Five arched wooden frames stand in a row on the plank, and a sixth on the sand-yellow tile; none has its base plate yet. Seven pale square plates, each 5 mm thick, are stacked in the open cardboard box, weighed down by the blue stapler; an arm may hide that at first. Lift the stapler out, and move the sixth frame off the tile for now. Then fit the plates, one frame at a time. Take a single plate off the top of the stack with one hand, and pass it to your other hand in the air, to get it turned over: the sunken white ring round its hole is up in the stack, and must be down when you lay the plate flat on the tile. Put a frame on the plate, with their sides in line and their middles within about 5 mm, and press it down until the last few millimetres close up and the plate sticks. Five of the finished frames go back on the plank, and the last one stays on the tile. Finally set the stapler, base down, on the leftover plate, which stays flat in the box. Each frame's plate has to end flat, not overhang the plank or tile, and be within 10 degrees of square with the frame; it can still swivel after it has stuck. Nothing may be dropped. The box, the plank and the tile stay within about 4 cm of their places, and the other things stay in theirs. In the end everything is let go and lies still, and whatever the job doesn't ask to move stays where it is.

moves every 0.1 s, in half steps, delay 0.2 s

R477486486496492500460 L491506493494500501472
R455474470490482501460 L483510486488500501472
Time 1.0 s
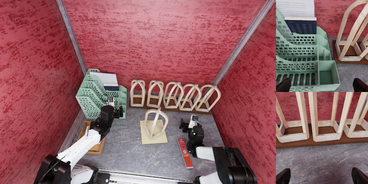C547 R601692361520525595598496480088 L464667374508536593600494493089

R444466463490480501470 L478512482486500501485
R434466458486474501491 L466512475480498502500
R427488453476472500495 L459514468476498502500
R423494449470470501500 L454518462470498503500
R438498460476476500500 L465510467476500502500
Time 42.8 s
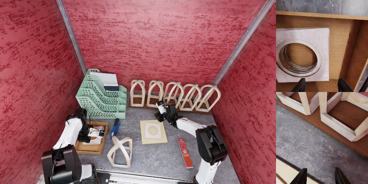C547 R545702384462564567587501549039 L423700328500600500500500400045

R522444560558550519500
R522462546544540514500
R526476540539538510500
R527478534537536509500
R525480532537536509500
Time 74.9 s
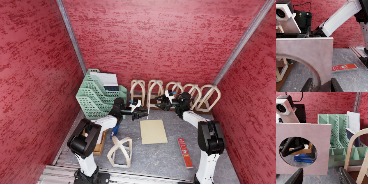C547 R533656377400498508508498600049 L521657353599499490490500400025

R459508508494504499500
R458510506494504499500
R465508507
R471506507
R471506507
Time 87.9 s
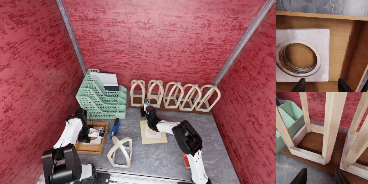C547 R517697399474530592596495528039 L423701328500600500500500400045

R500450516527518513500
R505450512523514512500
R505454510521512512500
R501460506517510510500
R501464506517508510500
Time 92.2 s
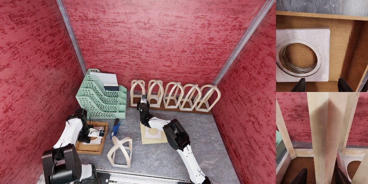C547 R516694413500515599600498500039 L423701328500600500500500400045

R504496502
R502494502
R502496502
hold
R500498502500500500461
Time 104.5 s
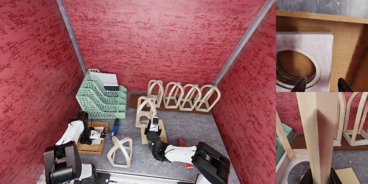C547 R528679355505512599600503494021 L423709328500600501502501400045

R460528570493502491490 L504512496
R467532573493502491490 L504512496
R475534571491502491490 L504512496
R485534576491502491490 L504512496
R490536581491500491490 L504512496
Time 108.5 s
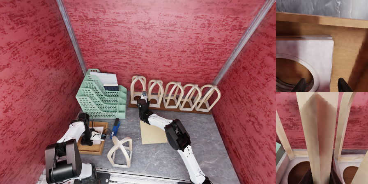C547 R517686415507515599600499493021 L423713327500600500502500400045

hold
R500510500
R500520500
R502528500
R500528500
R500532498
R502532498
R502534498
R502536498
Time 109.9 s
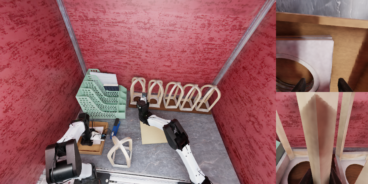C547 R517690415507514599600500493021 L423713327500600500502500400045

R504524496
R504526496
R504524496
R502518496
R502508498
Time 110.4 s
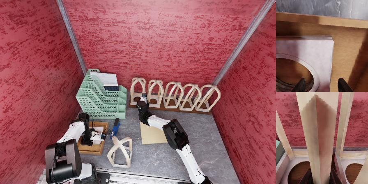C547 R517691415507514599600500493021 L423713327500600500502500400045

hold
hold
hold
hold
R500504500498500500519 L500500500500500500460
R500504500498500500519 L500500500500500500460
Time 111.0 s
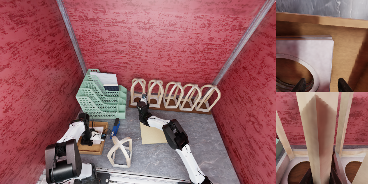C547 R517693415507515599600500493021 L423713327500600500502500400045

R500504500498500500517 L500500500500500500476
R500508498 L500500500500500500477
R502510498 L500500500500500500477
R502510498
R502510498
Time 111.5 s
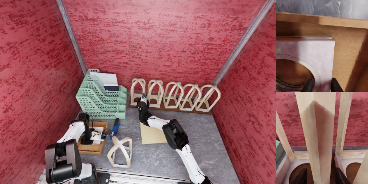C547 R517692415507513599600502493038 L423713327500600500502500400025

R500510498
R499506490498494496500 L502484498
R496500480500488498500 L501470494
R495494470500482498500 L501444490
R489464469506478501500 L501418490
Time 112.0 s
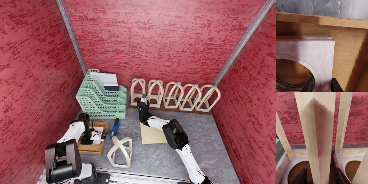C547 R518695414507516599600500493038 L423713327501600499502499400025

R486422457515470507500 L520408502503500490490
R483398445519462510500 L543412506502500478490
R483402449519464510500 L547434504498500476490
R488398461521460510500 L565446508497502468490
R497400468521458508500 L578454515496500460490
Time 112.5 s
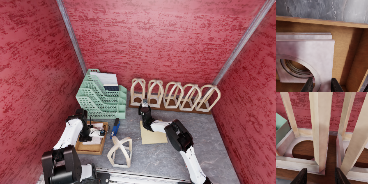C547 R518700404492523597600497509038 L426700329505600502502502400025

R506410473519460506500 L576460519496500460490
R510402475519460506500 L580460523498498458490
R506396473521456506500 L587456524498498456490
R501402472518456504500 L584456522500498458490
R503404472518456504500 L588454522500496458490
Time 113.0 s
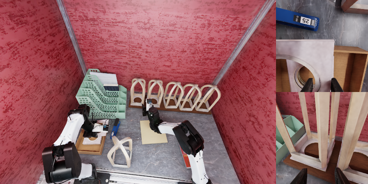C547 R521691398471519594596501530038 L438693332525597500500500400025

R503408468518454504500 L592452519500496456490
R505418463516454504500 L592452521500498458490
R505420463518454504500 L595450523502498456490
R504422461518454504500 L596450521502496456490
R504424459516454502500 L597448523502496456490
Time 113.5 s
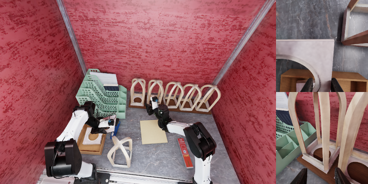C547 R525680394449515585586503551038 L454688336547588500498500400025

R506424457516452502500 L599446529504496453490
R508426455516452502500 L600444533506498453490
R508438453514454503500 L596444533506498453490
R507446451512452501500 L596440535506498453490
R507448451512452501500 L596438535505498451490
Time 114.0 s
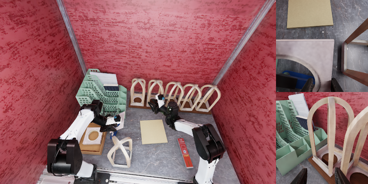C547 R529671390430509571571503570038 L471682338566575498498499400024

R508448453512454501500 L590440534506500453490
R506442455514452503500 L590440534503500451490
R502434458516450504500 L592442534501502450490
R500436462516454504500 L585446530502502454490
R501446466514454503500 L585446530501504452490
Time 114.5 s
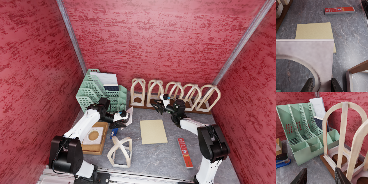C547 R533667384415506552552504585038 L487675342582557498497500400024

R499460466510452503500 L586442534501504450490
R499472472506456503500 L579444533502504454490
R500488476502456502500 L580440535501506452490
R500494478500456502500 L578434535504506453490
R500490480502458504500 L573434533506506455490
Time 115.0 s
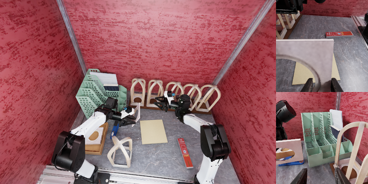C547 R534657380404500529529498596038 L502670345593535495496497400024

R500490484502470502500 L551440527509506465490
R501494486504480502500 L542440524509504467490
R501494490504490500500 L536442521509504471490
R502494498504494500500 L538450515510506473490
L533454511510504477490
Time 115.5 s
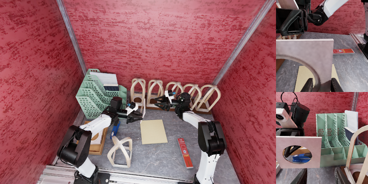C547 R533657377401499510510500599038 L513665350598516493494494400024

R502498504 L525456510510504479490
R502500504 L521460508510502481490
R502506504 L521462508510502483490
R500506504 L521466506511502485490
L521466506511502485490
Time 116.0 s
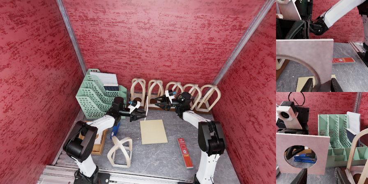C547 R534656376400498508508498600038 L518662352599506491492494401024

L515468507511500487490
L511470505513500489490
L507470505513498491490
L504472504513498491490
L504476504511498493490
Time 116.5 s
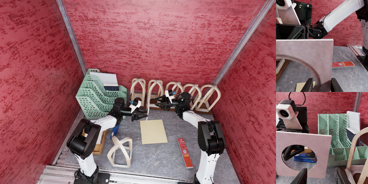C547 R534656377400499508508498600038 L520661353599502490490493401024

L504478504511498493490
L504482504510498495490
L504486504508498497490
L502492504
L501494506
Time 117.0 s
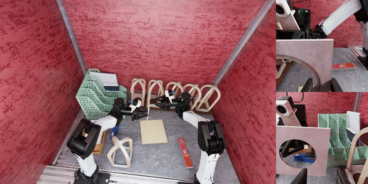C547 R534656377400499508508498600038 L521658352599500489489497401024

L501494506
L501494506
L500496504
hold
hold
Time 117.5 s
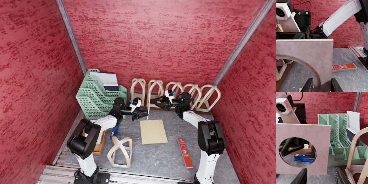C547 R534656377400499508508498600038 L521657353599500490490499401024

hold
hold
R482502502498502500505
R468504505496502500505
R461506510
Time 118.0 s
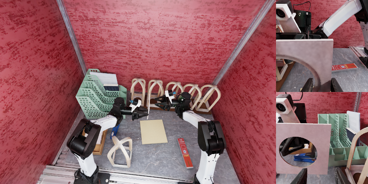C547 R534656377400499508508498600038 L521657353600500490490499400024

R459506510496504500500
R463510510496504500500
R471512509494506501500
R473510511496504500500
R473508509
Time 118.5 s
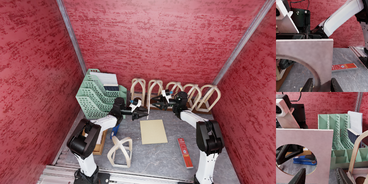C547 R528656377400499508508499600043 L521658353600500490490499400024

R473508509
R474508506
R478508506
R482508506
R486508505
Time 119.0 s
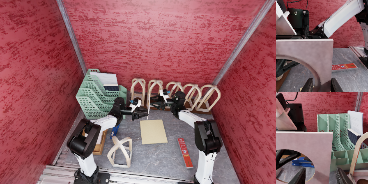C547 R525656378400499508508500600043 L521658353600500490490499400024

R490508505
R490508505
R490508503
R492506503
R494504501
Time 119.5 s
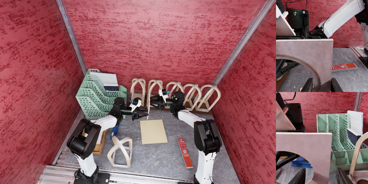C547 R524657379400499509509501600043 L521658353600500490490499400024

hold
hold
hold
hold
R500502500500500500460
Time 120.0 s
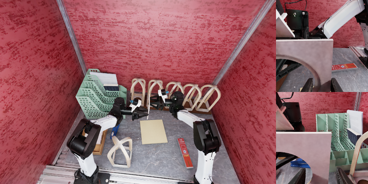C547 R523657379400499510510501600043 L521658353600500490490499400024

R500502500500500500460
R502502502500502500476
R502500500500502500476
R502500500500502500476
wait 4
L500500498500500498522
L500500498500500498522
L500500500500500498519
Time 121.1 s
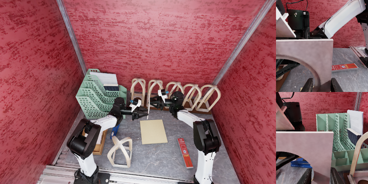C547 R523657379400499510510501600026 L521658353600500491491499400025

R500496498 L500504500
R500492496 L500506500
R500492496 L500508500
R500492496 L500510500
R500494496 L500510500
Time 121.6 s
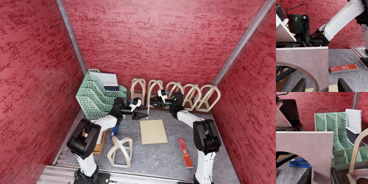C547 R523658379401499512512502599026 L521656353600499491491501400045

R519496492501496494490 L484510501
R539500490499496488490 L468510503
R539504488498496476490 L445520491499500512500
R533498489499494468490 L424522485504496520500
R521492484499494466490 L421520473506498524500
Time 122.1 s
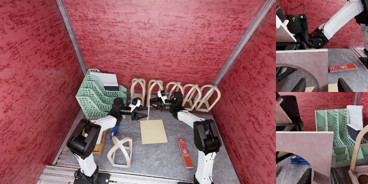C547 R524661379401503511511503599026 L519658353600499491491499400045

R516508474494492462490 L424526459507498531500
R515532468486494457490 L427548451504498540500
R515542470484496459490 L437550454500498538500
R513566473478496458490 L429550450500496542500
R512582473474496454490 L421550449502496544500
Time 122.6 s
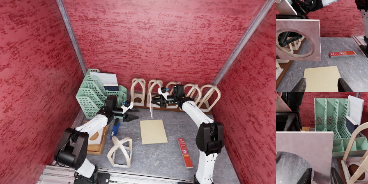C547 R528656380403520510510496599026 L507660351599512496495501400045

R508576477476496460490 L429542452502498540500
R506564473478494458490 L425540453502500542500
R505558471480494458490 L421540455500502544500
R506552475482494461490 L424532459500502540500
R507558471480496460490 L420532459500504540500
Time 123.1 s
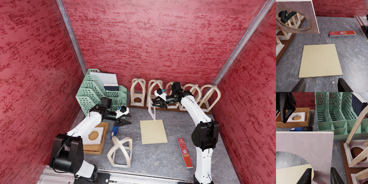C547 R529664379412546508508498600026 L492670346592538501500501400045

R507562471480496458490 L418534460498506540500
R508558473482498461490 L420528463498506538500
R507560471482496459490 L420530463496506541500
R509562471484498457490 L418534462494506543500
R510558477486498461490 L424532463494506539500
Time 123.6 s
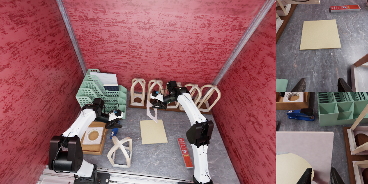C547 R530670377425566505506499600026 L477677344580559504502504400045

R511564471484498459490 L420532463494506541500
R511566471486498457490 L418530462494506543500
R512562475486500461490 L426526463494504539500
R512566473488500459490 L424526459494504539500
R513570471490502457490 L419528455492504541500
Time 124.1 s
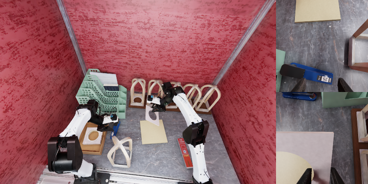C547 R530678374443582503505500600026 L462685342563578504502503400045

R515568472488502459490 L427528453491504537500
R517572468490504457490 L425532447490504539500
R517566472494504456490 L423534445490504541500
R519566472494506460490 L429530450489504537500
R517558472498506460490 L425530453492504539500
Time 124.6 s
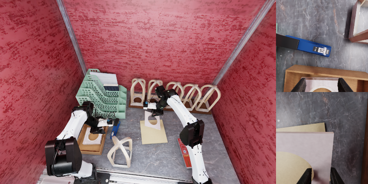C547 R531690370465594500504501600026 L448691338542591504502504400045

R518556476502506460490 L421532455494504541500
R516544478505506465490 L428528457494504539500
R513536485506506473490 L430526460493504537500
R511526493506506481490 L436522464495504535500
R510516497507506487490 L442522463495502531500
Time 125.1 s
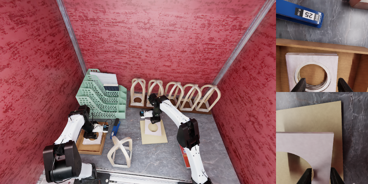C547 R533705364490599497504504600025 L434698333519598503503502400045

R508512497505506491490 L451516466494504527500
R503508494503504494490 L461510472494504521500
R499504494 L476504476493504513500
R499504492 L488500477495504507500
R499506492 L496498478494504503500
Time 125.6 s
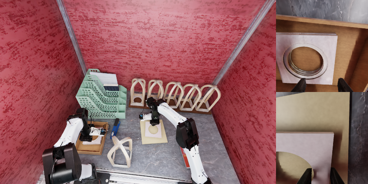C547 R535712364498600499506501600025 L424702330502600503503503400045

R501508490 L500498478494504501500
R499506492 L500498476492504501500
R501508490 L502500476492504499500
R499504490 L502500478492502499500
R501500488 L504500480492502499500
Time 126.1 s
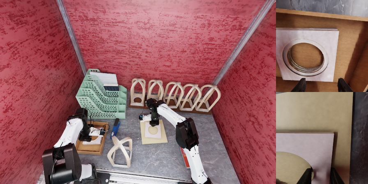C547 R535715364498600501506499600025 L423702330500600503502503400045

R501498488 L503500486
R501496488 L503500490
R501498488 L502500496
R501496488
R501498488
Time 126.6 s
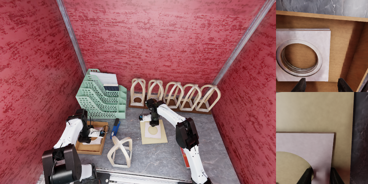C547 R535716365498600501506499600025 L423702328500600500501500400045

R499498490
R499498492
R499496492
R499498494
R499498494
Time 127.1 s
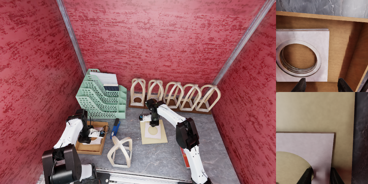C547 R535716364498600501507499600025 L423702327500600499501499400045

R502498496
R502498496
R502498496
R502498496498500500515
R502498496498500500515
R500498498500500500513
R498498502
R497498506
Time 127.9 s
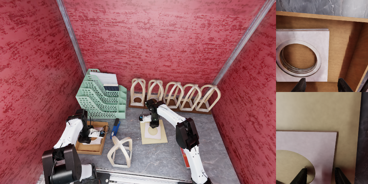C547 R535716363499600499507501600039 L423702327500600499501499400045

R497498506
R497496508
R497496508
R497496508
R497496506
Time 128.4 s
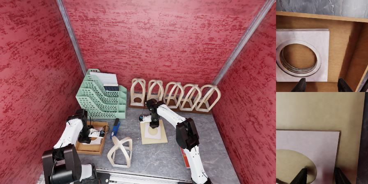C547 R535716362499600499507501600039 L423702327500600499501499400045

R503454510503504506500
R507412513503506508500
R518402522506518520500
R529414527507528529500
R544452524503538534500
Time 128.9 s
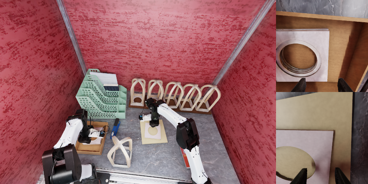C547 R534710364496600502507499600039 L423702327500600499501499400045

R545486526500540538500
R533504531504540540500
R522504538510538541500
R516492547516538543500
R515482555522540544500
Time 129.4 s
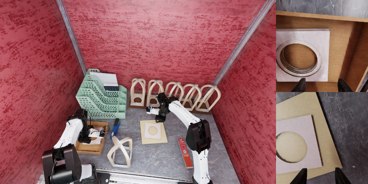C547 R543701367478597507530500596039 L423702327500600500501500400045

R518478561526540544500
R522480560528540544500
R522480564530540541500
R522478566534542541500
R522476568536542539500
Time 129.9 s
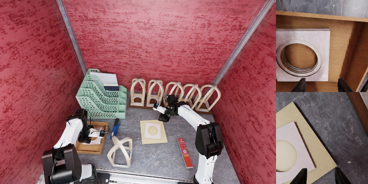C547 R549700372460589524552501585039 L423702328500600500501500400045

R525472570540542538500
R527466574542542536500
R531462575543542534500
R533460575547542532500
R535456575549542532500
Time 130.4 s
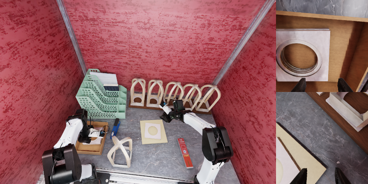C547 R554700377453575547572501570039 L423702328500600500501500400045

R539456575551544527500
R545450576553546525500
R551448578556548523500
R555448575556550521500
R555454571554548517500
